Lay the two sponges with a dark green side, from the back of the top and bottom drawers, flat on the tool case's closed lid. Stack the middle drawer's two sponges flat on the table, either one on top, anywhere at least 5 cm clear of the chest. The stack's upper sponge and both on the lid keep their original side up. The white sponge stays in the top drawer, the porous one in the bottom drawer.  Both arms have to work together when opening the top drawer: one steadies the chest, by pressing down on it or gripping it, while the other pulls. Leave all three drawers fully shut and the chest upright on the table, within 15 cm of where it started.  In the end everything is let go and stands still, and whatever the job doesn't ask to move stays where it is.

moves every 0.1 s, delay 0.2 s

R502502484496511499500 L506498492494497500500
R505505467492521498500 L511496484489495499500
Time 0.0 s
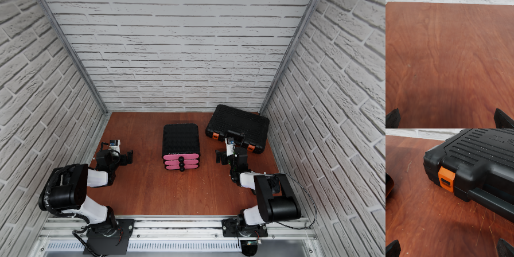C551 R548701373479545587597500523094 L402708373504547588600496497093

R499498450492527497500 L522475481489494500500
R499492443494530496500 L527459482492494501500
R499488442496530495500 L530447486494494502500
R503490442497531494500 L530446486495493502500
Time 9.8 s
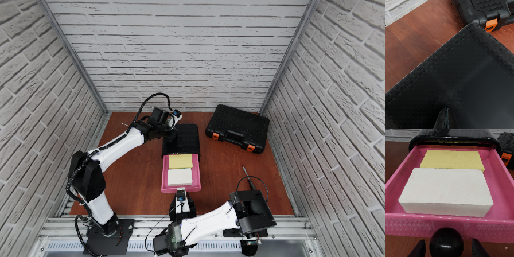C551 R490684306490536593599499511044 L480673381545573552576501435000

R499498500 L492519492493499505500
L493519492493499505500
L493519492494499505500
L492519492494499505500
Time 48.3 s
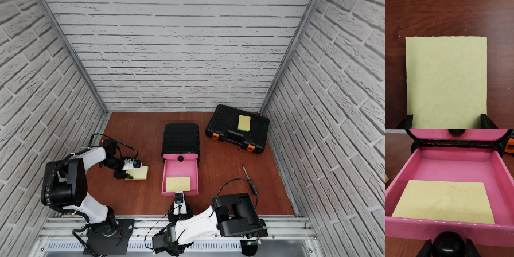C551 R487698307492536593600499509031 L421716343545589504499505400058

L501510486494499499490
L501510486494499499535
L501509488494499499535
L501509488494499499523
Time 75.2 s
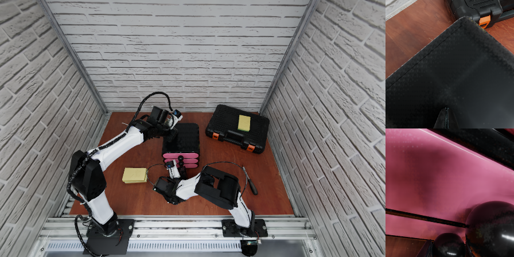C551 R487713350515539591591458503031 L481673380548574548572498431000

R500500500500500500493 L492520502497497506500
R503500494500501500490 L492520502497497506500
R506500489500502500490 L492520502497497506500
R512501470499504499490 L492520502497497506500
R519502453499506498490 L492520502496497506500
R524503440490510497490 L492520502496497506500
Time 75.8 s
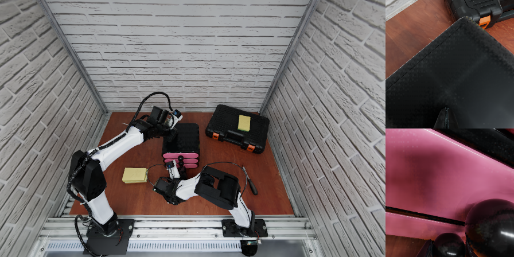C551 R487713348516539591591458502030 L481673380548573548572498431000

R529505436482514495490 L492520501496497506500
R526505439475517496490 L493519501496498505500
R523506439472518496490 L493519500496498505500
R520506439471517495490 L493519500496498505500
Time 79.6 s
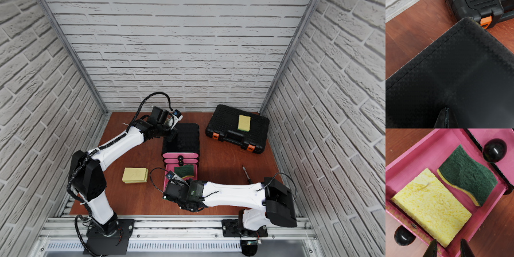C551 R496694319481585549559470575017 L481674381547573549573499431000

R501493512493433504495 L493519500496498505500
R502492518496453505492 L493519500496498505500
R502489525499473506500 L493519500496498505500
R494488519502485507500 L493519500496498505500
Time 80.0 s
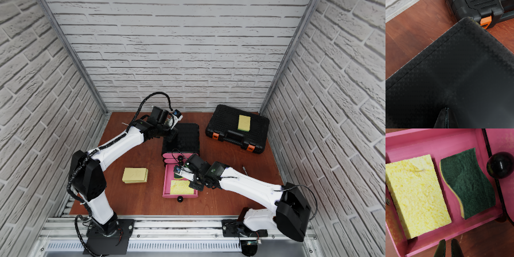C551 R504695329466591525519480596000 L481674381547573549573499431000

R489488510503490508500 L493519500496498505500
R487489503503492507500 L493519500496498505500
R487489502503494507500 L493519500496498505500
R488488503503495507500 L494519500496498505500
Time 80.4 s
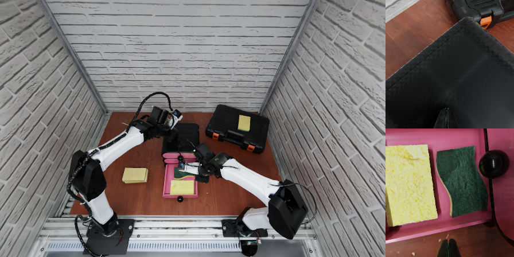C551 R505695332464591521511482598000 L481674381547573549573499431000

R488488504503496508500 L494519500496498505500
R489489505503497507500 L493519500496498505500
R491490505503498506500 L493519500496498505500
R493492504503499504500 L493519500496498505500
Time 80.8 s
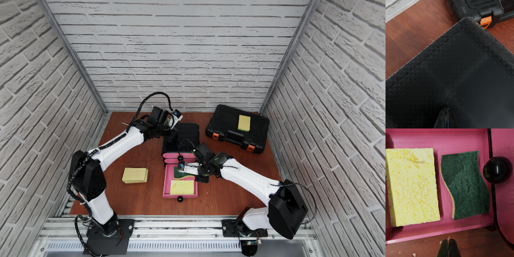C551 R504694332461590519508482598000 L481674381547573549573499431000

R496494503503500503500 L493519500496498505500
R499496502 L494519500496498505500
R501498501 L494519500496498505500
L493519500496498505500
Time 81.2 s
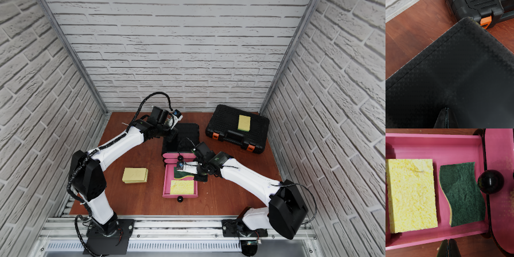C551 R502692333457588521508480598000 L481674381547573549573499431000

R502503499 L493519500496498505500
R502504499 L493519500496498505500
R502504499 L494519500496498505500
R502504499 L494519500496498505500
R502504499 L493519500496498505500
R502504499 L493519500496498505500
R502503499 L494519500496498505500
R502502499 L494519500496498505500
R501502500 L493519500496498505500
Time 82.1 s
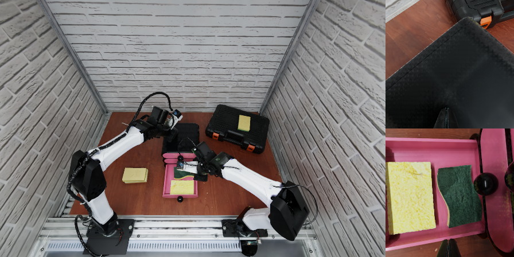C551 R502692333457587522508479598000 L481674381547573549573499431000

R501502500 L493519500496498505500
L494519500496498505500
L494519500496498505500
L493519500496498505500
R502504514507508492500 L493519500496498505500
R503507527515516485500 L493519500496498505500
R497513535522520478500 L493519500496498505500
R490513540527522475500 L493519500496498505500
R483516537523516483500 L493519500496498505500
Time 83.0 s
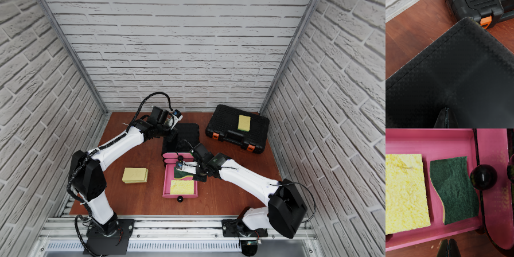C551 R502696336471590532512471595000 L481674381547573549573499431000

R480518531517510492500 L493519500496498505500
R486520523510505499500 L493519500496498505500
R488522516506502502500 L493519500496498505500
R494521509503501501500 L494519500496498505500
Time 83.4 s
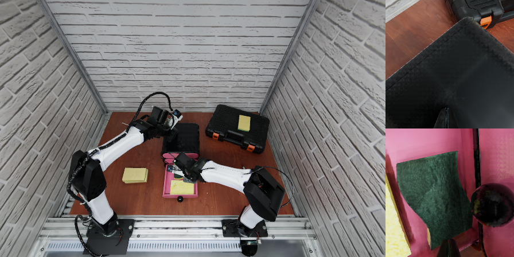C551 R497705343489588546514455588000 L481674381547573549573499431000

R499520504 L494519500496498505500
R500514503501501499500 L493519500496498505500
R500510502 L493519500496498505500
R501508502500501498500 L493519500496498505500
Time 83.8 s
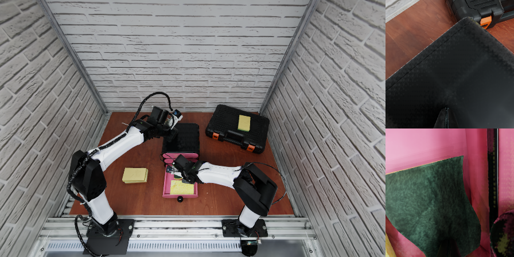C551 R496711343488587547515454588000 L481674381547573549573499431000

R503507501 L494519500496498505500
R500506498500502497500 L493519500496498505500
R495505495500503497500 L493519500496498505500
R488505491500503497500 L493519500496498505500
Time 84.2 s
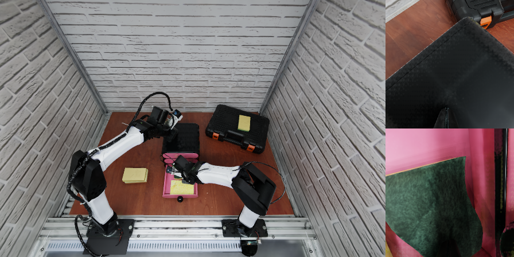C551 R496712344488587547515454588000 L481674381547573549573499431000

R481504487499503498500 L493519500496498505500
R479504481 L493519500496498505500
R481504477 L493519500496498505500
R486504474498501498500 L493519500496498505500
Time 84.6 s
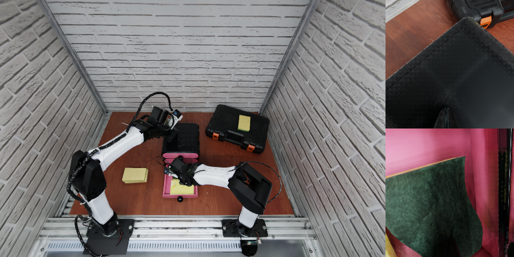C551 R492712341490586550516452586000 L481674381547573549573499431000

R490504472497501498500 L493519500496498505500
R494502479497499497500 L493519500496498505500
R498499487496498496500 L493519500496498505500
R501492495497499496500 L493519500496498505500
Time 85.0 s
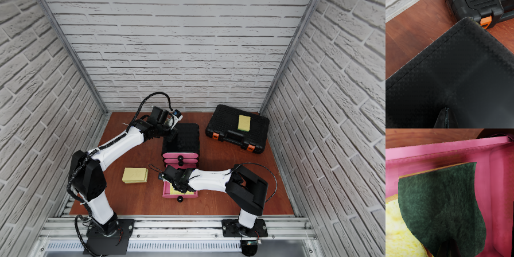C551 R487712334489586549516452587000 L481674381547573549573499431000

R502487499497499496500 L494519500496498505500
R499483500498499498500 L493519500496498505500
R496481501498498500500 L493519500496498505500
R493484499493496508514 L493519500496498505500
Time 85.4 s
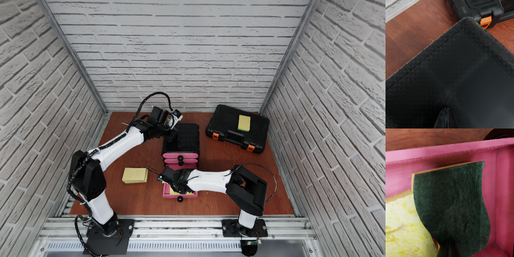C551 R487711333492588547514454588000 L481674381547573549573499431000

R492487497488493516513 L494519500496498505500
R498488497482492523532 L494519500496498505500
R503491494478491527522 L493519500496498505500
R506493495477491527534 L493519500496498505500
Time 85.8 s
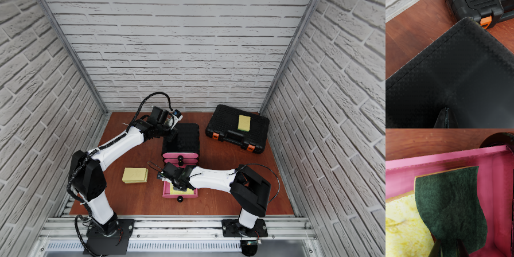C551 R488708334482590539517464592022 L481674381547573549573499431000

R506493495478491527523 L493519500496498505500
R505495502487495518525 L493519500496498505500
R505496508494498509514 L494519500496498505500
R498495507499498504508 L494519500496498505500
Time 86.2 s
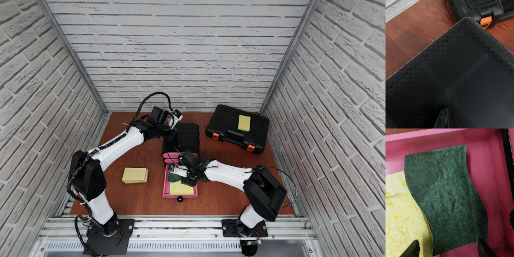C551 R495709336463591520523488597061 L481674381547573549573499431000

R495495503500497503500 L493519500496498505500
R494495502500497503500 L493519500496498505500
R494495502500498503500 L494519500496498505500
R495495502500498503500 L493519500496498505500
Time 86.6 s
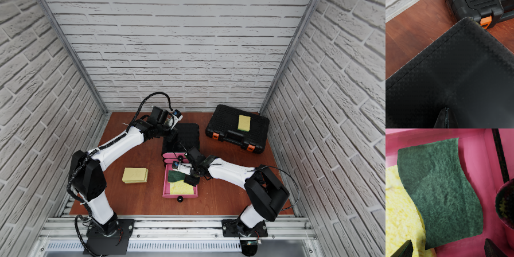C551 R496709336461590519523490597069 L481674381547573549573499431000

R495495502500498503500 L493519500496498505500
R495495503 L493519500496498505500
R495495503 L493519500496498505500
R496496502 L494519500496498505500
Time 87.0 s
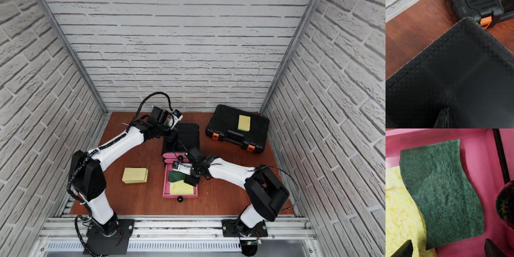C551 R495708336460590518522491597069 L481674381547573549573499431000

R498498501 L494519500496498505500
L493519500496498505500
L493519500496498505500
L494519500496498505500
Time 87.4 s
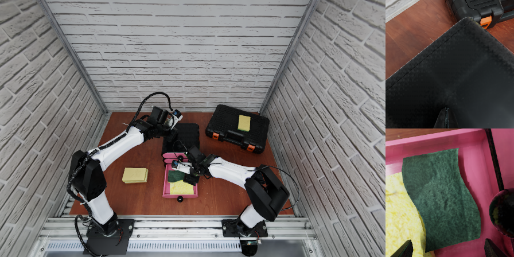C551 R494707337458589518521490597069 L481674381547573549573499431000

R497503503501501500500 L493519500496498505500
R493505505 L493519500496498505500
R492509506502501501500 L493519500496498505500
R492512506 L494519500496498505500
R493513505 L494519500496498505500
R494516503 L493519500496498505500
R498517500500501499500 L493519499496498505500
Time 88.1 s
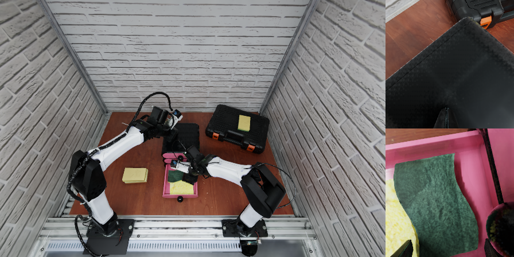C551 R492710339457588519521489597069 L481674381547573549573499431000

R501517496498501497500 L494519499496498505500
R504513496499501497500 L494519499496498505500
R505512496499502497500 L494519499495498505500
R505509497499502498500 L493519499495498505500
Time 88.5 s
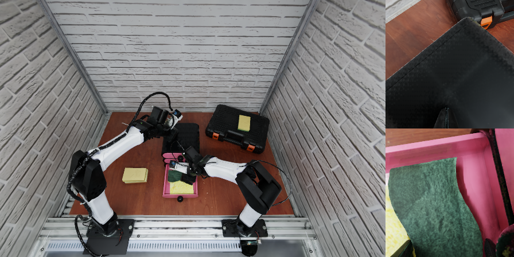C551 R490712339456588519520490597069 L481674381547573549573499431000

R505509497499502498500 L493519499495498505500
R505509497499502498500 L494519499495498505500
R505509497499502498500 L494519499495498505500
R505508497499502497500 L494519499495498505500
R504506497499501497500 L494519499495498505500
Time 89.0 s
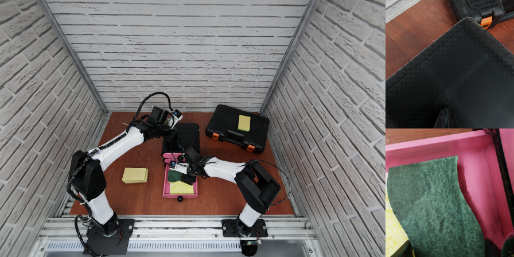C551 R490713339456588519521490597069 L481674381547573549573499431000

R504505497 L494519499495498505500
R504505497 L494519499495498505500
R504504497 L494519499495498505500
R502503497 L494519499495498505500
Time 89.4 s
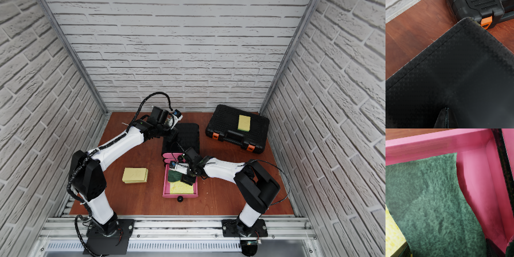C551 R491714339457588519522489597069 L481674381547573549573499431000

R501501497 L494519499495498505500
R501501497 L494519499495498505500
R501500497 L494519499495498505500
R501500497 L494519499495498505500
R501500497 L494519499495498505500
R500500498 L494519499495498505500
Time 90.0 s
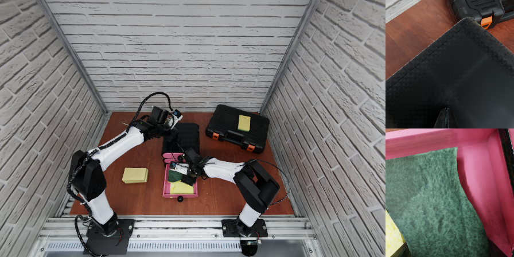C551 R491715339459589519522489597069 L481674381547573549573499431000

L494519499495498505500
L494519499495498505500
R500500499500500500475 L494519499495499505500
R500500499500500500475 L494519499495498505500
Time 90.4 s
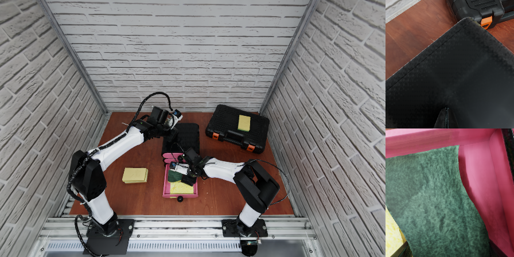C551 R491715339459589519522490597069 L481674381547573549573499431000

R499499500500500501485 L494519499495498505500
R499499501501500501491 L494519499495498505500
R499498502501500501491 L494519499495498505500
R499498502501500501491 L494519499495498505500
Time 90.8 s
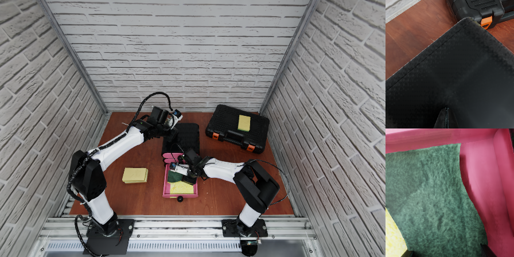C551 R492715338460590518522490597053 L481674381547573549573499431000

R500496503500500501490 L494519499495498505500
R501494503499499500490 L494519499495498505500
R502487503 L494519499495498505500
R502481502499500499490 L494519499495498505500
R501474501 L494519499495498505500
R500468500 L494519499495498505500
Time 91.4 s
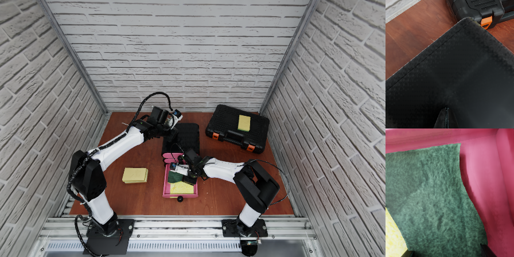C551 R492715338461591516521492597053 L481674381547573549573499431000

R500465493501502502490 L494519499495498505500
R501466486502503502490 L494519499495499505500
R508468475500500501490 L494519499495498505500
R515471467498496499490 L494519499495498505500
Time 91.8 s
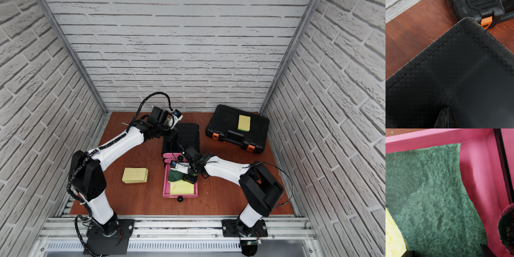C551 R493707337461590518523491597053 L481674381547573549573499431000

R522474477498497500490 L494519499495498505500
R526477490499499501490 L494519499495498505500
R519485498 L494519499495499505500
R510490501 L494519499495498505500
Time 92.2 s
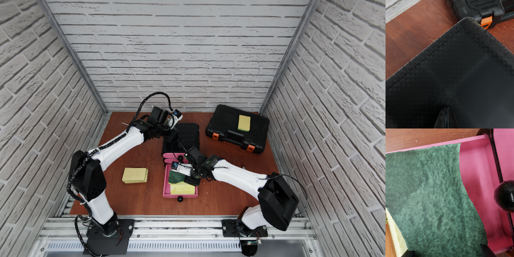C551 R497698330459590518521490597053 L481674381547573549573499431000

R502494500 L494519499495498505500
R499494500 L494519499495498505500
R498494501 L494519499495498505500
R498494502502499502490 L494519499495498505500
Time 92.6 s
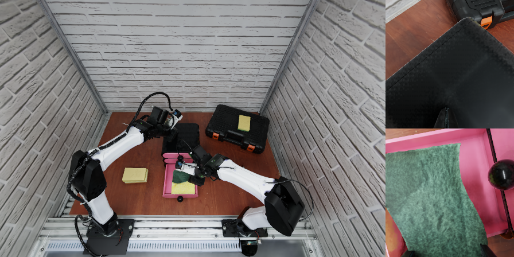C551 R500697330461590518522491597053 L481674381547573549573499431000

R498493502 L494519499495499505500
R498494502 L494519499495498505500
R498495502 L494519499495498505500
R498497502 L494519499495498505500
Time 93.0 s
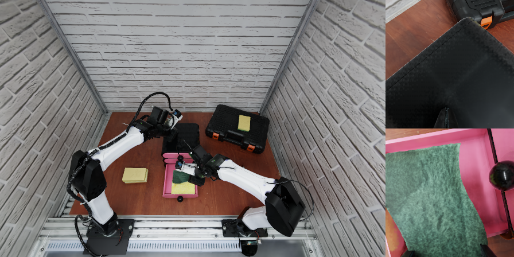C551 R500696330460590518521490597053 L481674381547573549573499431000

R498498502 L494519499495498505500
R499498502 L494519499495498505500
R499498502 L494519499495498505500
R499498502 L494519499495498505500
R498498502 L494519499495498505500
R498498502 L494519499495499505500
R498498502 L494519499495498505500
R499498502 L494519499495498505500
R499498502 L494519499495498505500
R498498502 L494519499495498505500
R498498501 L494519499495498505500
R499499501 L494519499495498505500
L494519499495498505500
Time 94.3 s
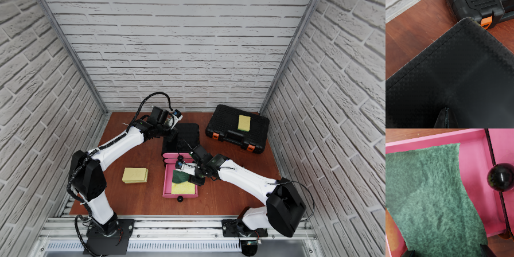C551 R500696330459589518521490597053 L481674381547573549573499431000

L494519499495498505500
L494519499495498505500
R518497494498496499490 L489512494493499507500
R536494489496492498490 L485504489490499508500
R559487489495492498490 L479485486493500510500
R572485485494491498490 L475466485498502511500
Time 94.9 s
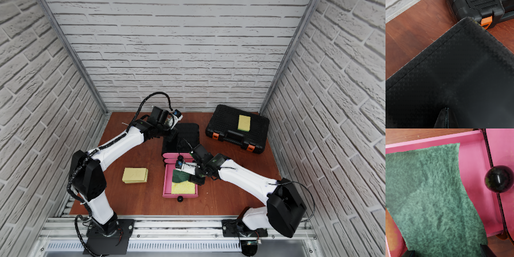C551 R503694332458589519520489597053 L481674380546575548573499432000

R574488500495501498490 L470462472511506515500
R570489515495509499490 L468458463524511518500
R556491544497526500490 L465462444528515520500
R545493566499539501490 L468463435529517520500
